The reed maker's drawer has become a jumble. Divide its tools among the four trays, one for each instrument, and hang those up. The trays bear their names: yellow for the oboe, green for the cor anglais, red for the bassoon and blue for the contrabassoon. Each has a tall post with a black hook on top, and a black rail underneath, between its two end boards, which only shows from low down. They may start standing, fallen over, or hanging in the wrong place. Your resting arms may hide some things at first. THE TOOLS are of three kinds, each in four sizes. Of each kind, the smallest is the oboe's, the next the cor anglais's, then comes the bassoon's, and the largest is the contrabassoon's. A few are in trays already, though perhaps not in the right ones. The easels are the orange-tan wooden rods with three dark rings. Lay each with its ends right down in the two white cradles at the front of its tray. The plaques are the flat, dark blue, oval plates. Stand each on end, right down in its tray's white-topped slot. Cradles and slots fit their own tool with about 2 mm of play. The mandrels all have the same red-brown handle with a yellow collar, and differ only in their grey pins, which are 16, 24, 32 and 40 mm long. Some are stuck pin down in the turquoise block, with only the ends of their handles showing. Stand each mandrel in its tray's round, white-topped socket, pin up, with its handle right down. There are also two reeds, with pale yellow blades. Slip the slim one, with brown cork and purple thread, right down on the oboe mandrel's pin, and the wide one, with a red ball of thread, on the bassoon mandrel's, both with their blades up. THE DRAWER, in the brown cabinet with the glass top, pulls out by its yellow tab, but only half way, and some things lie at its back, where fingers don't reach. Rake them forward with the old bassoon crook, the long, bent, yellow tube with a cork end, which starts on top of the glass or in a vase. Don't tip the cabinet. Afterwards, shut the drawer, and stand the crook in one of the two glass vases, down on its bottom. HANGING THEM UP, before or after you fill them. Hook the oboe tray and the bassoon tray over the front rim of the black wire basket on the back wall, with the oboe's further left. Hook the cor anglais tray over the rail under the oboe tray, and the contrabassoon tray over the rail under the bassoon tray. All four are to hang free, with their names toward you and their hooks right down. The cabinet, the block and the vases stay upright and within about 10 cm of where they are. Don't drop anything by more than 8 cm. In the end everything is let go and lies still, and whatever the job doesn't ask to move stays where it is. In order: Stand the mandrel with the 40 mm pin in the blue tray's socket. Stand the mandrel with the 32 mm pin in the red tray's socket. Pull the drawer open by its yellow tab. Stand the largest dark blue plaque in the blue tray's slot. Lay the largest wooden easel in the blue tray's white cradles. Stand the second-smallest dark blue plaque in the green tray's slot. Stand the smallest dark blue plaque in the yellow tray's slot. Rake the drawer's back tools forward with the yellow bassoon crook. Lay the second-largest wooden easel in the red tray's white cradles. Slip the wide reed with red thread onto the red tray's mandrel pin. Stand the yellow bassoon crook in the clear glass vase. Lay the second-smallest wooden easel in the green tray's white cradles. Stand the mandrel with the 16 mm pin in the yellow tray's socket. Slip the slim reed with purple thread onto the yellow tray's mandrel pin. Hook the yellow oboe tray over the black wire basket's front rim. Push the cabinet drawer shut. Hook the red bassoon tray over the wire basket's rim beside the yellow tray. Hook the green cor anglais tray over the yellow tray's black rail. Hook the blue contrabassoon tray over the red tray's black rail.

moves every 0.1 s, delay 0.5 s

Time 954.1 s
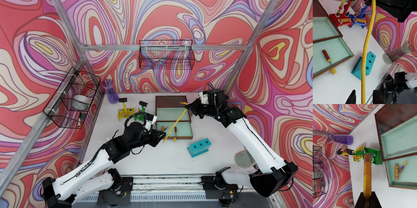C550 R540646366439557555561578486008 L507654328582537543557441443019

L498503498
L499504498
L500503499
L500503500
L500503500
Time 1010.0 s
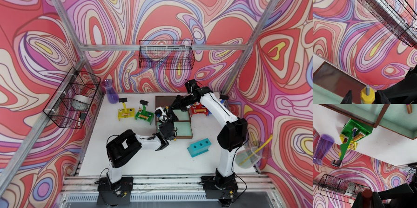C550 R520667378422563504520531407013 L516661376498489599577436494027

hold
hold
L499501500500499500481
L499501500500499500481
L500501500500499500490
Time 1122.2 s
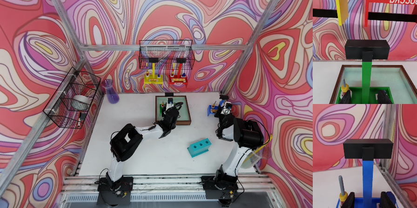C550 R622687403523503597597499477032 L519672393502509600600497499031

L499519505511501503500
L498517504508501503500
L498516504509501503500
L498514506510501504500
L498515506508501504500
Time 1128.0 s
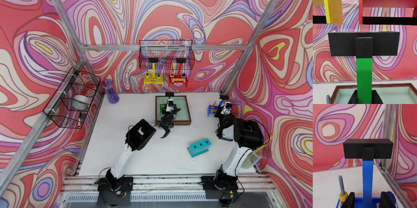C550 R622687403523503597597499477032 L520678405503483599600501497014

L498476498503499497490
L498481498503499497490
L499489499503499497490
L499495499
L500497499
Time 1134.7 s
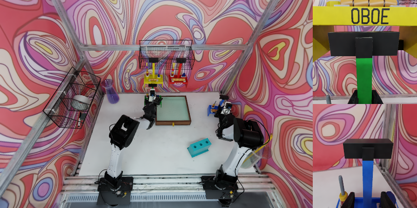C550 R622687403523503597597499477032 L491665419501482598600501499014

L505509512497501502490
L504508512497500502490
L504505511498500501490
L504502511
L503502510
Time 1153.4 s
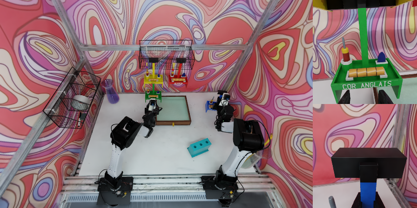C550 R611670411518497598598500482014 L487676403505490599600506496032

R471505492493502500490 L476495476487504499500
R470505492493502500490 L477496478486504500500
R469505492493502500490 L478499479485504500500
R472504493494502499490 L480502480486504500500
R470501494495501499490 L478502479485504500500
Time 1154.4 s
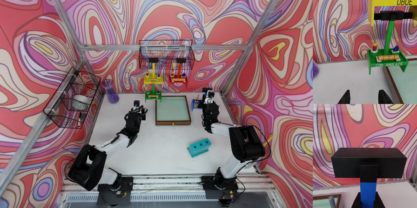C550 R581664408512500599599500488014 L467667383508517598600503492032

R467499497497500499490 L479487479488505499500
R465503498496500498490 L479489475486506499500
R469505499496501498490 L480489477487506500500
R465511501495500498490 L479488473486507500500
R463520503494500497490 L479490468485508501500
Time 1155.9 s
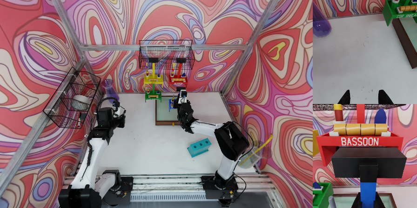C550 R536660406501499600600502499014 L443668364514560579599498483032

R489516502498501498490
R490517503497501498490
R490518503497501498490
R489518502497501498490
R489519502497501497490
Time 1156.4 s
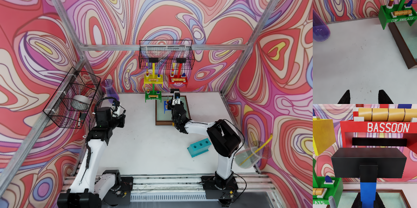C550 R529664407500501600600501500014 L444664364516556581598499481032

R491518501497501497490
R494516501497501497490
R496514501498501498490
R497514502498501498490
R497514502498501498490
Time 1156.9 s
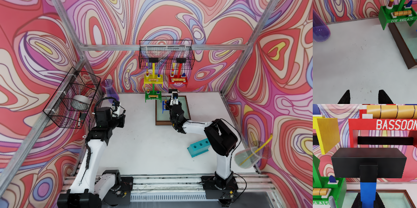C550 R526665407500501600600501500014 L444664364516556581598499481032

R497515502497501497490
R497514501497501497490
R498509500498500498490
R499504500
hold
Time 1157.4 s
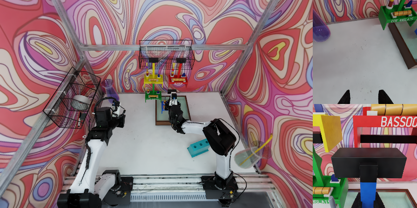C550 R525665407500500600600501500014 L444664364516556581598499481032

hold
hold
hold
R500505500
R500507500
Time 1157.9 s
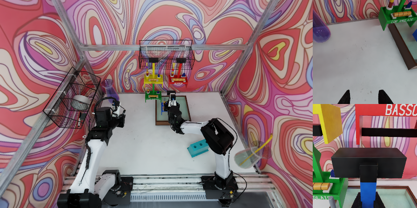C550 R524669407501502600600500499014 L444664364516556581598499481032

R500510500
R500511500
R500511500
R501510500
R501507499
R501504499
R502503498
R502502498
R502502498
R502503498
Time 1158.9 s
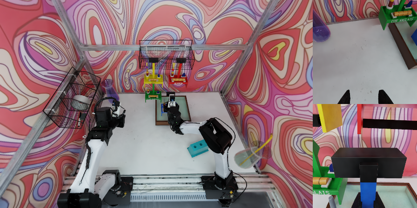C550 R524673408501504600600498499014 L444664364516556581598499481032

R502504498
R501504498
R501504499
R500502500
R500502500
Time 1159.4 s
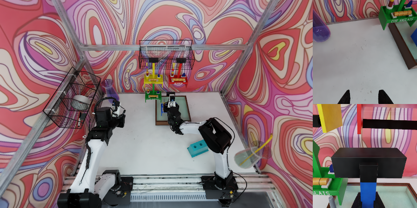C550 R524672408501502600600500499014 L444664364516556581598499481032

R500502500
R500502500
R500502500
R500502500
hold
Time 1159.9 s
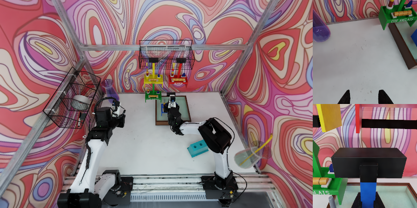C550 R524673407501502600600500499014 L443664364516556581598499481032

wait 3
R500502500499500499518
R500502500499500499518
R500502500499501499514
R500505500498500498500
R500506500497500498500
R500506500497500498500
R500506493497500498500
R500505485
R500504479
R500497477
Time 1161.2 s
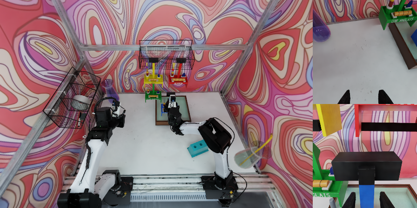C550 R524671407501500600600501499030 L443664364516556581598499481032

R502488480
R504485483503502503500
R505486486503502503500
R504487487503502503500
R504487488503502503500
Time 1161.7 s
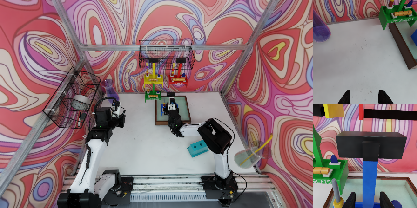C550 R523677402499506600600497501030 L443664364516556581598499481032

R503486488503502503500
R503486489503502503500
R504486492503502503500
R504487494503501503500
R504488496503501503500
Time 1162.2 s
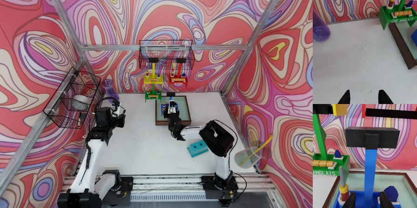C550 R523677398500506600600496500030 L443664364516556581598499481032

R503488496503501502500
R503487497503501503500
R503488497502501503500
R502489497502501502500
R501493498
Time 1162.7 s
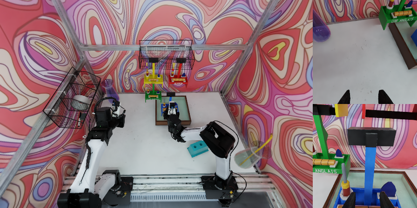C550 R523677396500505600600497500030 L443664364516556581598499481032

R500498499
hold
R500502500
R500502500
R500502500
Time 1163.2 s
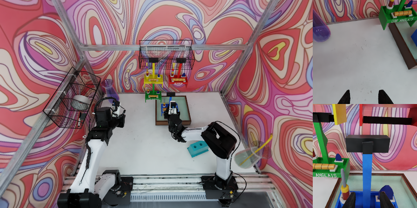C550 R524673395501503600600499499030 L443664364516556581598499481032

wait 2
R500504501503500500500
R501506502506500500500
R501510505509500500500
R500515507509500499500
R499514507507500498500
R500509507506500499500
R501506508507500500500
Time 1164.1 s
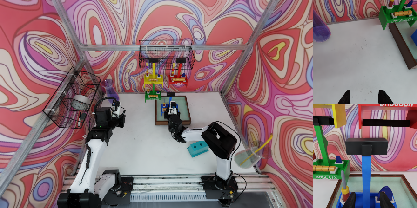C550 R524672395501500600600501499030 L443664364516556581598499481032

R500508510507500500500
R499510511507499499500
R498505510505499499500
R498500508504498500500
R497498506503498500500
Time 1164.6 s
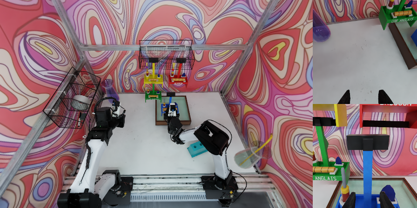C550 R524676396502491600600500498030 L443664364516556581598499481032

R497501506
R497503506
R497504506
R497505505
R498505503
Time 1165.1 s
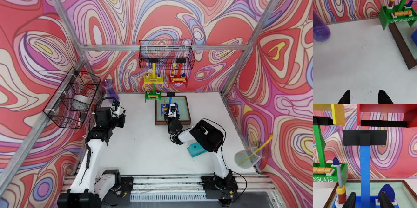C550 R525677397503487599600500497030 L443664364516556581598499481032

R498503501
hold
hold
hold
hold
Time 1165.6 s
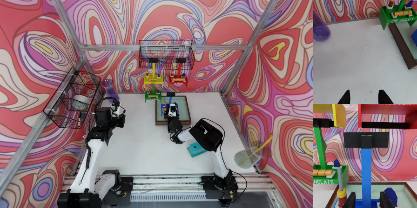C550 R524678398501486599600500499030 L443664364516556581598499481032

R501499507
R501498513
R501497516
R500501515
R498504512498500498500
R497506510497499498500
R497506509497499498500
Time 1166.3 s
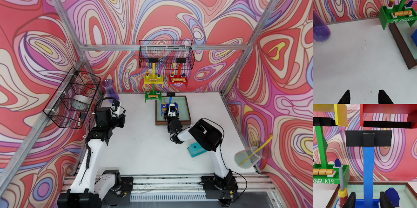C550 R524676400501484599600501499030 L443664364516556581598499481032

R498505509497499498500
R498505510498499498500
R498506507497499498500
R498507504497500498500
R498507502497500498500
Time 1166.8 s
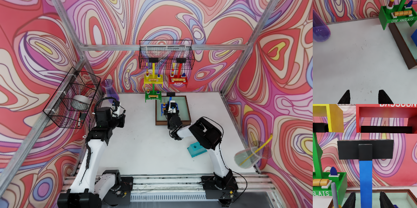C550 R524675405502483599600501498030 L443664364516556581598499481032

R498505501
R498506501
R498506501
R499505501
R499503500
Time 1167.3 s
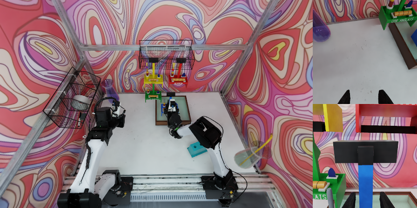C550 R525674407502483599600500498030 L443664364516556581598499481032

R499502500
hold
hold
hold
R501499500500500501476
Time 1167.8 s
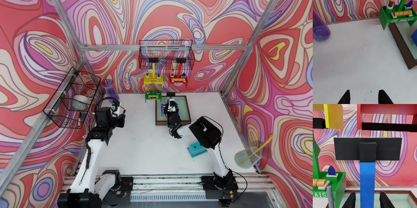C550 R524676407502485599600499498030 L443664364516556581598499481032

R500499500500500501476
R500499500500500501489
R501499500500500500494
R501499500500500500494
R501499499500500500493
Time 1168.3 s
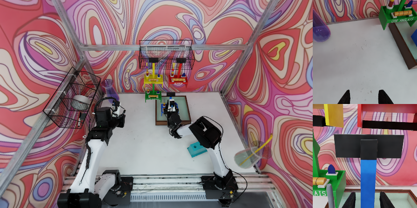C550 R524676407502486599600498498017 L443664364516556581598499481032

hold
hold
hold
hold
R500493499
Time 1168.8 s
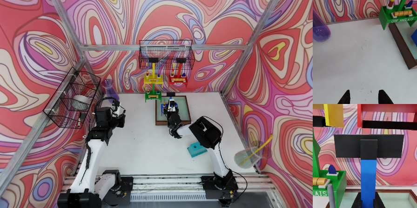C550 R524676407501486599600499499014 L443664364516556581598499481032

R499487498
R499479498
R500470499
R501471499
R501472499503500501490
R502473498505500503490
R502473498505500503490
R501473498505500503490
R501473498505500503490
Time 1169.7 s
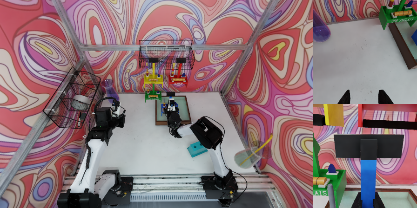C550 R524676408501490599600497499014 L443664364516556581598499481032

R501474498506500503490
R502475498506500504490
R501479498506500504490
R500484499505500504490
R500489499504500503490
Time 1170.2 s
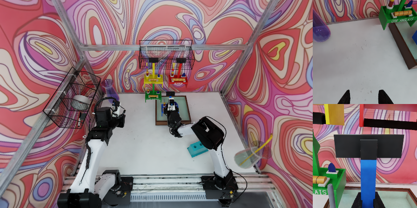C550 R524675408501491600600495499014 L443664364516556581598499481032

R500493500503500503490
R501497500
hold
hold
R499502500
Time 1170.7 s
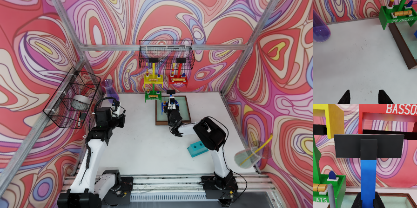C550 R524670407501487599600498498014 L443664364516556581598499481032

R499503500
R500503501
R500503501
R500503501
R499503500
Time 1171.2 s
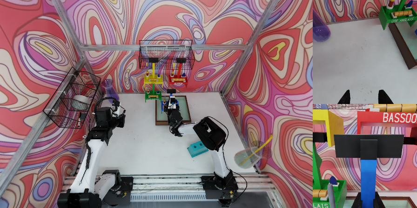C550 R524668407501485599600499498014 L443664364516556581598499481032

R499503500
R507501499
R514499499498500500490
R520502498
R523505497498499501490
R521507498498498501490
R516509498498497501490
R511506496498497501490
R508502497499497501490
R507500499500497501490
R508501501
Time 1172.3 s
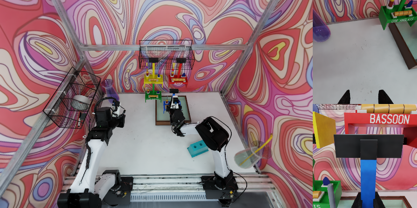C550 R531669407503487599600501497014 L443664364516556581598499481032

R509503502
R508504500
R505504498
R502503497
R501503496
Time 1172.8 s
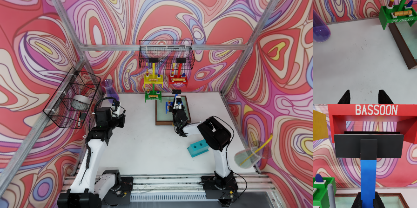C550 R534670408502488599600502498014 L443664364516556581598499481032

R501502496
R502501497
R502498498
R501496499
R501497500
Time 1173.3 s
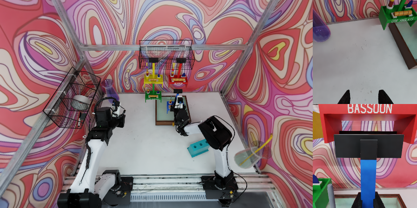C550 R536671409501488599600501499014 L443664364516556581598499481032

hold
hold
hold
hold
R500504503499500501490
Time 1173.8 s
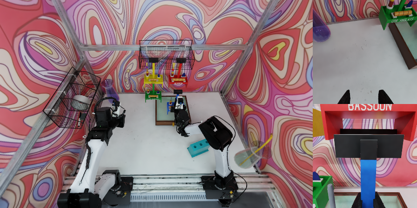C550 R536671408500488599600502500014 L443664364516556581598499481032

R500507507
R499509510498499500490
R498512513
R496512516497499499490
R494514519497499498490
R493518521496499497490
R493521522495499497490
R494521522494500497490
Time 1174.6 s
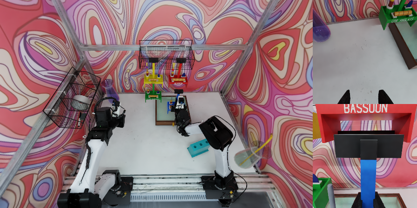C550 R537670410500487599600504500014 L443664364516556581598499481032

R495520521494500497490
R495517518495500497490
R495516516495499497490
R494517515495499497490
R494516515494499497490
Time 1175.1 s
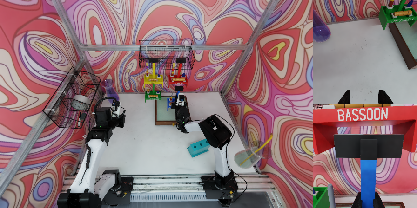C550 R537668415501485599600505500014 L443664364516556581598499481032

R494516515494499497490
R494516514494500496490
R494515514495500497490
R495514514495500497490
R495514514495500497490
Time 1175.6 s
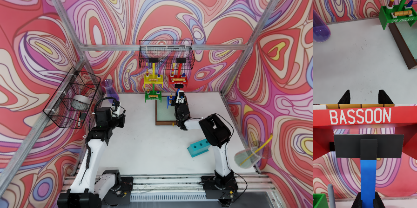C550 R537666419500485599600506500014 L443664364516556581598499481032

R496514513495500497490
R496513513496500497490
R495511512497500498490
R495510512497500498490
R496508512497500498490
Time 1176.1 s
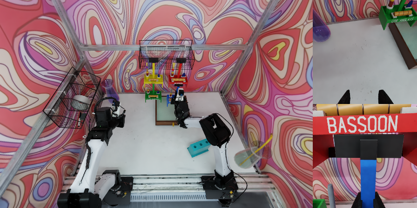C550 R537665422500486599600505500014 L443664364516556581598499481032

R496505511
R497502511499500499490
R497503510
R497503508
R497503507
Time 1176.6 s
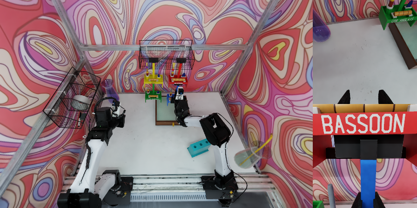C550 R537665423500488599600504500014 L443664364516556581598499481032

R497503507
R497503507
R497503507
R498503506
R498503503
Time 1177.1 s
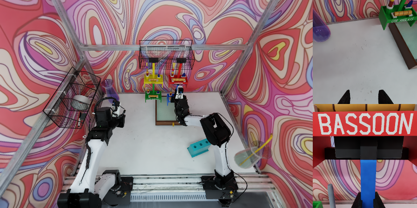C550 R537665424500489599600503501014 L443664364516556581598499481032

R499503501
R499503501
R499503500
R499503500
R500503500
R500503500
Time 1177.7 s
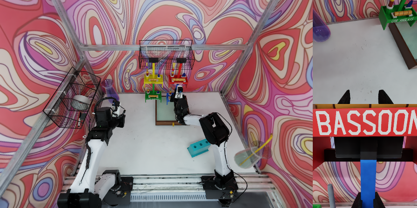C550 R536665426500488599600504500014 L443664364516556581598499481032

R500503500
R500503500
R500502500
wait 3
R500503502
R499505504
R499505506
R500502507
R501500508500499500490
R501498508
R500499508
R499502508
